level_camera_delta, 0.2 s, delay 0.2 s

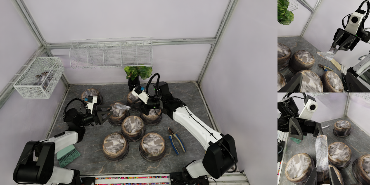R -43 613 442, -90 39 20, 27 11 96, 22. L -174 652 435, 94 -6 33, 25 -55 -80, 76. Camera 893, -2 76 65, 100 2 0

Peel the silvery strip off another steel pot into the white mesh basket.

R502473444502471514489 L499458434530501492499
